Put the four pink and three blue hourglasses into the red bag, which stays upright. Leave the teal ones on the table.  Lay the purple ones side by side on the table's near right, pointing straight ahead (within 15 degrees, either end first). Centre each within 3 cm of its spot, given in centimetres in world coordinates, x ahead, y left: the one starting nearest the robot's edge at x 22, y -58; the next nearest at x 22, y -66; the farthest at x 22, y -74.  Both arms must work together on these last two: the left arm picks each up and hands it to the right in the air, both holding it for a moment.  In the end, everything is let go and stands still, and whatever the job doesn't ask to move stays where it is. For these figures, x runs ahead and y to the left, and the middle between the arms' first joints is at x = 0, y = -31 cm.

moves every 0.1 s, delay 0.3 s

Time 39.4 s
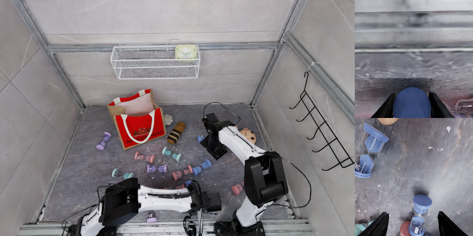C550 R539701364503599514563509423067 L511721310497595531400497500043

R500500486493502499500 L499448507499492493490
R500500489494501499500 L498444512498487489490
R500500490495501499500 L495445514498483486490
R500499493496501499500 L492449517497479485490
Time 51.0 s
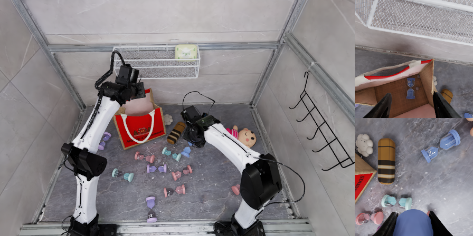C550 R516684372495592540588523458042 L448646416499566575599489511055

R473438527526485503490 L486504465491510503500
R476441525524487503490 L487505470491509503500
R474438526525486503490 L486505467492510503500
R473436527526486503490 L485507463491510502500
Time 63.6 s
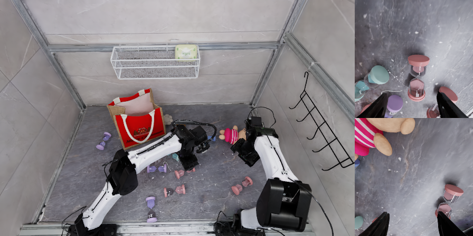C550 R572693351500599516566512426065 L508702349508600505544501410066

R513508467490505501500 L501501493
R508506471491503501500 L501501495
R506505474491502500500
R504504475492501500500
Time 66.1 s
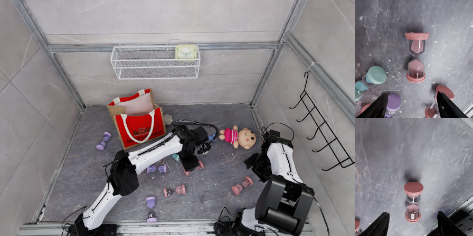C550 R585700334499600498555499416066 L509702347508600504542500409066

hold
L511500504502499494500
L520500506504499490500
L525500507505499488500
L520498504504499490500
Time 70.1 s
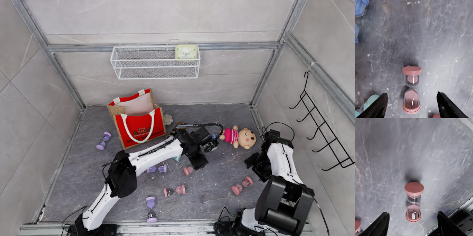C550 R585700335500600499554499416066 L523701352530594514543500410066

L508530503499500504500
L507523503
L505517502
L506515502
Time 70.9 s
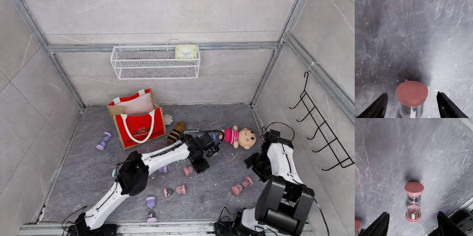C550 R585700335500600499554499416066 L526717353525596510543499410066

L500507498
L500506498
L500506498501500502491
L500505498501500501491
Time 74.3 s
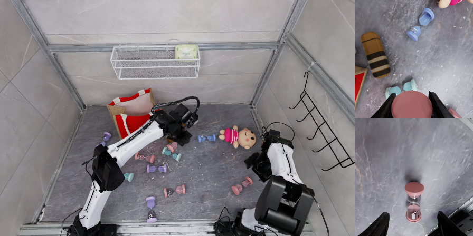C550 R585700335500600499554499416066 L506683372530591529567501426043

L473440525516490485490
L472440524517490484490
L472439523517490484490
L472439523517489484490
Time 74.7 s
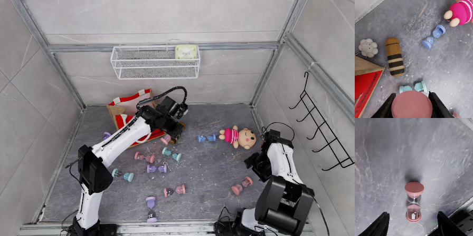C550 R585700335500600499554499416066 L496672379535584541576501434043

L472438524518489483490
L471439523518489483490
L469439522519490484490
L469438523519490483490
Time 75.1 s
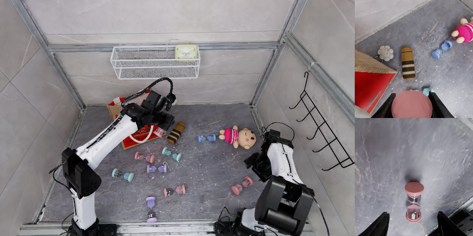C550 R585700335500600499554499416066 L487663385538576553582499443043

L468438523520490483490
L467440522520490483490
L467441521520490483490
L466442521520490483490
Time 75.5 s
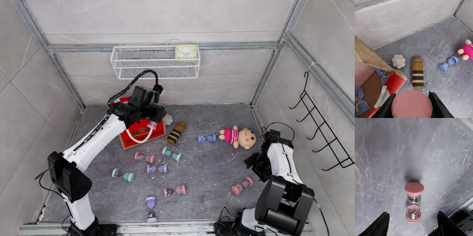C550 R585700335500600499554499416066 L477654392538566565588496452043

L466443521520490483490
L476449514518493486490
L478452512517494487490
L479454510517495488490
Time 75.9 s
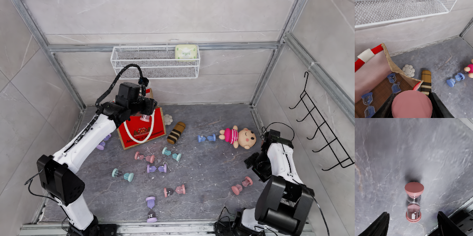C550 R585700335500600499554499416066 L466647400536555576592491463043

L478455509517495488490
L480456506516496490490
L484457504515497491490
L487458502515498491490
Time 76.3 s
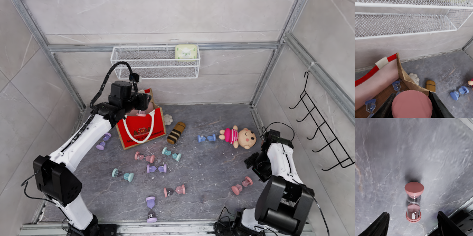C550 R585700335500600499554499416066 L460644404534548581594487469043

L486460501515498492490
L486462501514498493490
L487461500514498493490
L488460500514499493490
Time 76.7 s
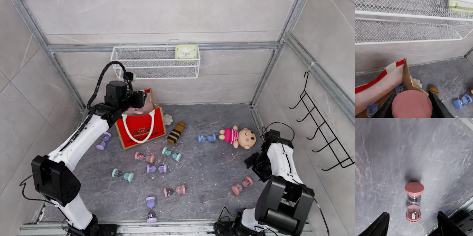C550 R585700335500600499554499416066 L455643408532542585595483473043

L488462500513499493490
L489462499513499494490
L491462497512499495490
L494464495512500496490
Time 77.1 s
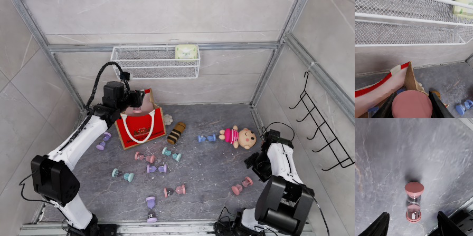C550 R585700335500600499554499416066 L452643410531539587595482475043

L495464494511500496490
L495465494511500496490
L495465494511500496490
L495465494511500496490
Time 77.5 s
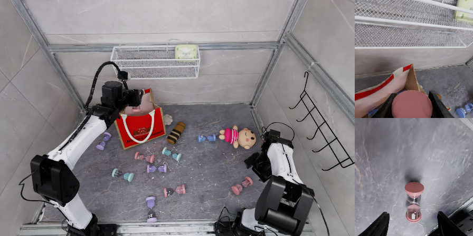C550 R585700335500600499554499416066 L451643411530537588595480476043

L496467495510500497490
L497475497508500497490
L499488500504500499490
hold
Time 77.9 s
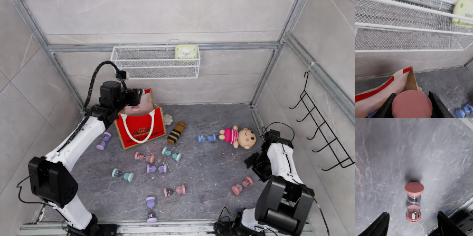C550 R585700335500600499554499416066 L450640410530534589595480475043

L501507502
L501507501
L501507501
L500507501
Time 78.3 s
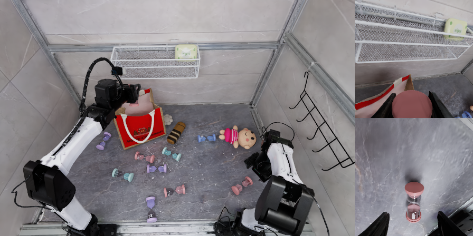C550 R585700335500600499554499416066 L449632409531525592594480474043

L501507501
L501506501
L500506501
L500506501
L500506501
R498513497 L505506512498501500490
R496526496 L509505523498502500490
R495538494 L514505534499503500490
R495541496500502500500 L514501536500504499490
R498538502 L513503532501504499490
R499536504 L512506528502504499490
R500532504 L509516516501503499490
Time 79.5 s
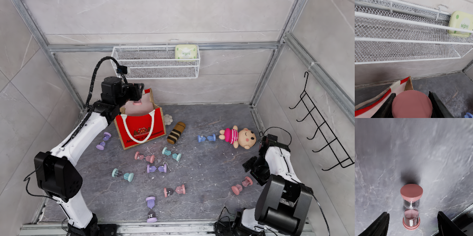C550 R584706333499600498554499416066 L452636416532529590594479473043

R499528503 L507522507
R499524503 L505523500503501499490
R498522501 L505524498503501499490
R498517500 L505515498504501499490
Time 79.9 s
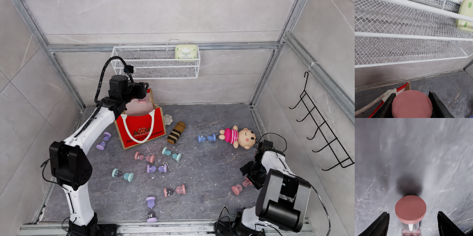C550 R584716333500600499553499415066 L455645425535532588593478471043

R497512498 L504505499506500498490
R497508498 L504499499507500498490
R496508496 L504499499507500498490
R496508495497500501491 L505492499506500498490
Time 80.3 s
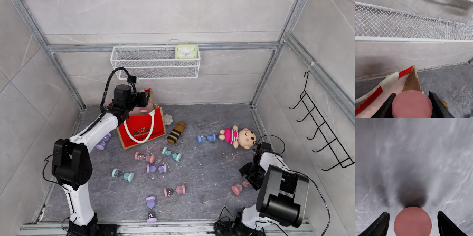C550 R584721334501600501553500415066 L455659424535537586593478472043

R496508494497500502491 L505485500506500498490
R496507494497500501495 L505481501506500498490
R498504496 L505483500506500498490
R499502499 L505483500506500498490
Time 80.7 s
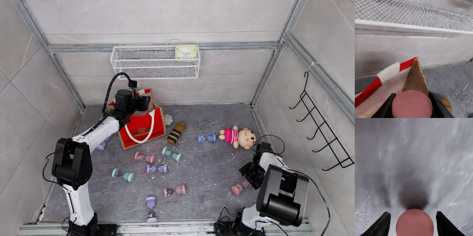C550 R584721334501600501553500415060 L455664423535537586593478472043

L505484500505500499490
R500500500500500500460 L504487499504500499490
R500499500500500500460 L502489499503500499490
R500499500500499500460 L500490499
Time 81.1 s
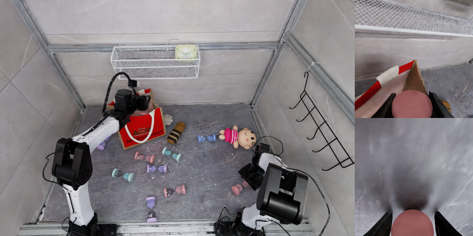C550 R583723333500600499553499415058 L456663424535535587593478471043

R500499500500500500460 L499492500
R500499500500500500460 L499493499
L499494499
L499495499
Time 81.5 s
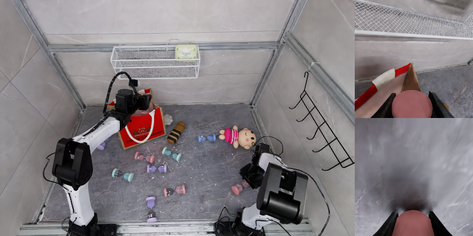C550 R583723333500600499553499415042 L457661424536532588593478470043

R500484500 L499495499501500500514
R500469500 L499497499500500500514
R501469501 L500500500500500500513
R498460507503497499490 L499487502
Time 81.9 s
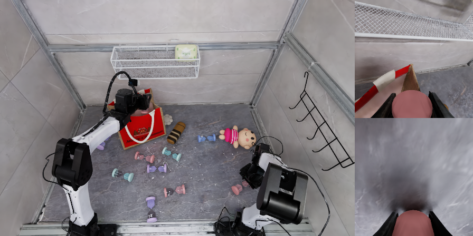C550 R583723333500600499553499415042 L457661424536532588593478470043

R493457507503495500490 L498474505500500500500
R487456513506492500490 L496455506
R483457519509489500490 L495449506500500500500
R478463521510487501490 L489469494490499496500
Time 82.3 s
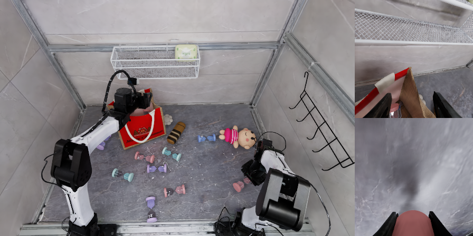C550 R583714335500600500554500416042 L457656424536529589593478470055

R476466524511486501490 L484495484481497492500
R475467526512485501490 L478521473473496489500
R474466528514485501490 L475528466470495487500
R473465529515485501490 L474529461472494487500
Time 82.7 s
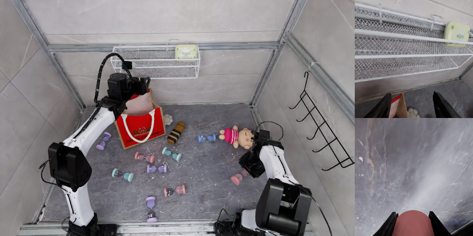C550 R578702341500600509562507422042 L456634425536521591592476469055

R473465529516485501490 L475533459472494488500
R472465529516485501490 L476538460473494490500
R471464529517485501490 L477541461474494490500
R470463531518485501490 L477543461475494491500
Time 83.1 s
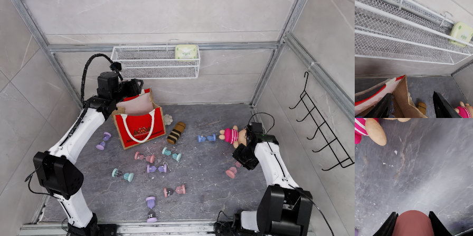C550 R569694348498598519574514434042 L449634414535534587589459480055

R470462532519485501490 L478542461476494492500
R470461533520485501490 L479540461477494493500
R469460533520486501490 L480540461477494493500
R468459533521486502490 L481542461477494493500
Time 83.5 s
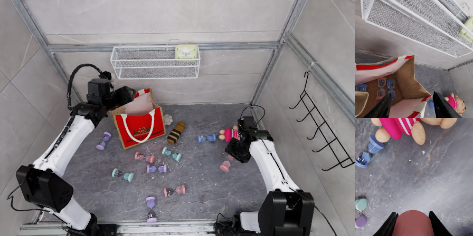C550 R559687355493596528582522448042 L442639402533546583585447495055

R467459533521486502490 L481544461477494494500
R467460534521486502490 L483545461477494494500
R466459534521486502490 L484546460477494494500
R466460535521487502490 L485547460477494493500
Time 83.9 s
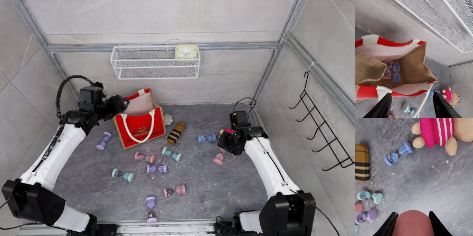C550 R549679361487591539589528463042 L436645391532555577580441509055

R465460535520487502490 L486548461477494492500
R465460535520488502490 L488550462476494491500
R465459535521488502490 L490551462475494491500
R465458535522488502490 L493552463473493489500
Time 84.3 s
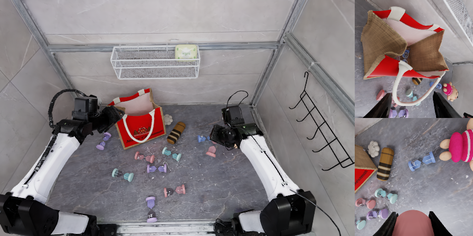C550 R539671368480585549592533480042 L431653379531564570575438524055

R464457535522488502490 L496553464472492488500
R464456535522489502490 L499552467471492486500
R463455535523489502490 L501552469471491485500
R463455534523489502490 L504550474471491484500
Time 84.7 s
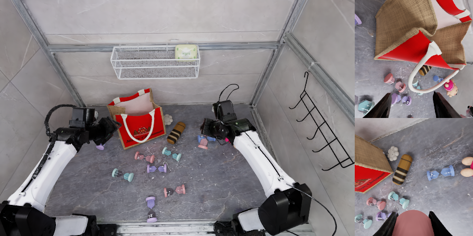C550 R528665375473578556593536496042 L428664370532573561567437540055

R462455534523489502490 L506550477471490483500
R462454533524490503490 L509550482470490483500
R462454532524490503490 L511551484469489483500
R461453530524490503490 L513550489469489483500
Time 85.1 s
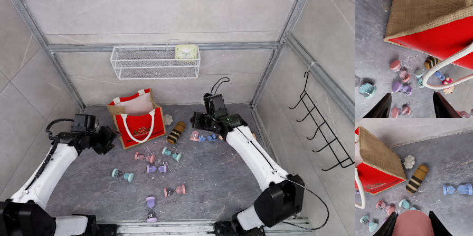C550 R516658381465570562592536512042 L428675364538578549554438557055

R461452530525490503490 L514549491470488483500
R460451528525490503490 L516549495473489484500
R459452527525490503490 L517550496475490486500
R458452526525490503490 L513538495481493490500
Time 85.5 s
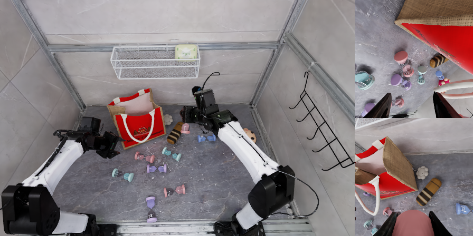C550 R504652388457561566590535527042 L432686362546581536538446575055

R458452524526490504490 L508526493486496493500
R457453522526490504490 L506515490490498496500
R457453521526490504490 L505514489491500497500
R455454521526490504490 L504515487490500498500
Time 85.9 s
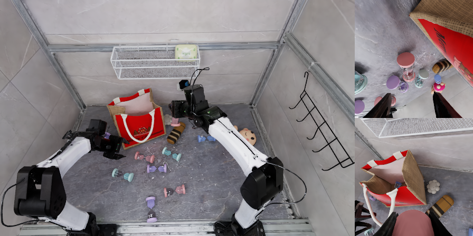C550 R491646393449551569586530541042 L434697364552581528524455586055

R456455519526490505490 L504516486490501498500
R469460515522493505490 L503515487490501498500
R472463513521494505490 L502513488492501499500
R474463513521494505490 L501507491495500500500
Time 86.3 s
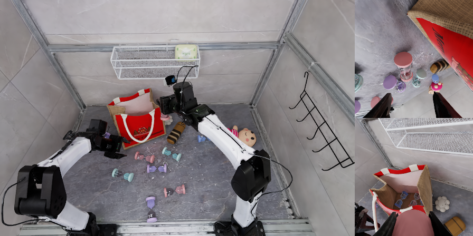C550 R478641398441540570581523554042 L435697365553580528522455586055

R472462513521494505490 L500502495
R478465510518495505490
R481468509517496505490
R485469508516496505490 L499498501
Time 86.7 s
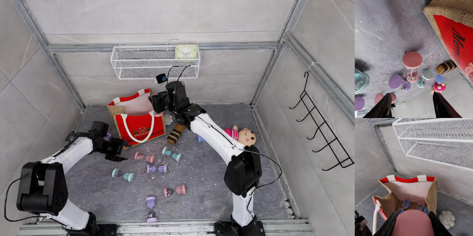C550 R469639401437533571577516561042 L436700362554581522522461589055

R485469509515496505490 L499498502
R486470508514496505490 L499498502
R486471507514497505490 L500498502
R487472506514497505490 L500498502
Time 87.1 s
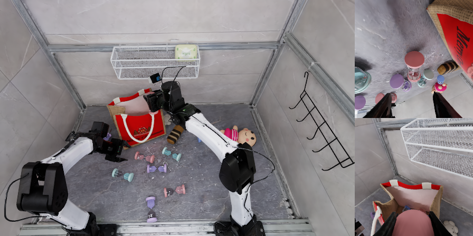C550 R464638403435528570575512565042 L436701361554581521522462590055

R487472505514497505490 L499498502
R489471506513497505490 L499498502
R492470505512498506490 L500498502
R494470504511498506490 L500498502
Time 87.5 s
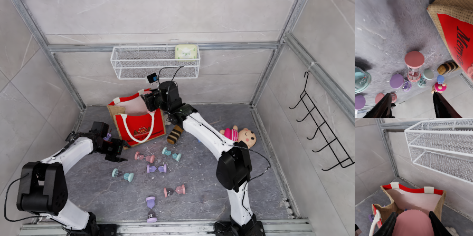C550 R461639404433526570574509567042 L436701361554581521522462590055

R495470502510498506490 L499498502
R496471502510498506490 L499499502
R496472502510499505490 L500499502
R496473502510499505490 L500498502
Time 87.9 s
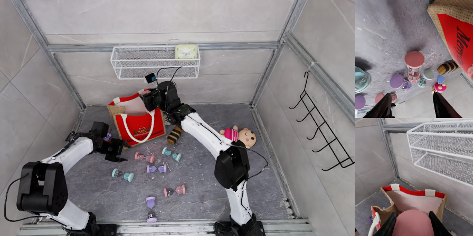C550 R460638405433524570573507568042 L436701361554581521522462590055

R496475502509499505490 L500498502
R497482502506499504490 L500498501
R498490501504499503490 L500498501
R499497501 L500498501
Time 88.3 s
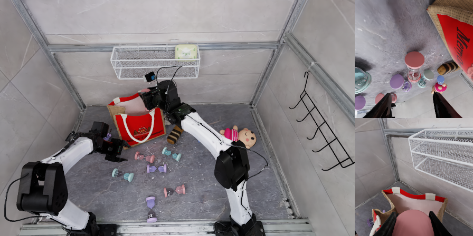C550 R459635405432520570572506569042 L436701361554581521522462590055

L500498501
R501504501 L500498501
R501506501
R501505501
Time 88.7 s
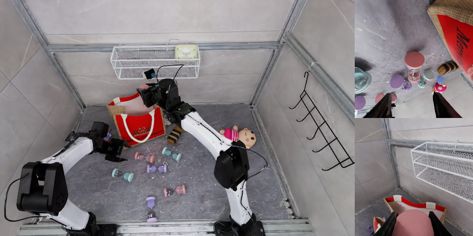C550 R458630405430513570571505570042 L436701361554581521522462590055

R501505501
R501505501
R501505500
R501504500
R501504500
R501503500
R501502500
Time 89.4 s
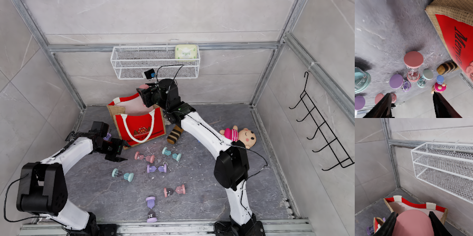C550 R458630405430513570571505570042 L436700362554581522522461590055

hold
hold
hold
R494500510500501500490
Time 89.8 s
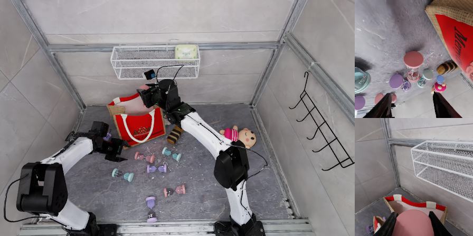C550 R458631405430514570571505570042 L436700362554581522522461590055

R488499519500502501490
R481500528500503502490
R479503531499503502490
R482511529498503501490
R484517526496504500490
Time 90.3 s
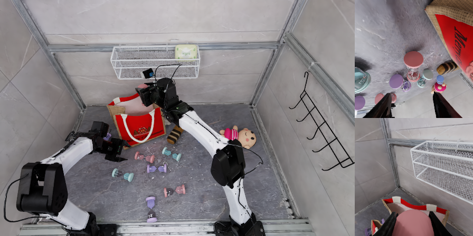C550 R456632407430514570571505570042 L436700362554581522522461590055

R492528517493503497490
R498535510491503494490
R503539504489502492490
R504536503490502493490
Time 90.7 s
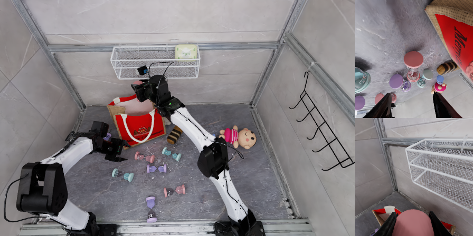C550 R448636419431513572573505569042 L436700362554581522522461590055

R504537504491502493490
R502539504491501492490
R502537504492501493490
R502532504493501494490
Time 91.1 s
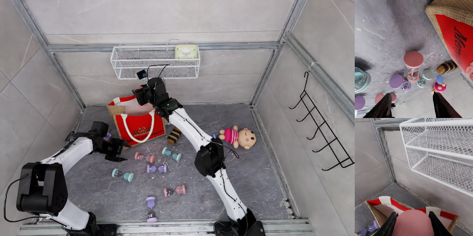C550 R448646420433524570573506568042 L436700362554581522522461590055

R503516503496501496490
R503504502
R503496502
R503493502
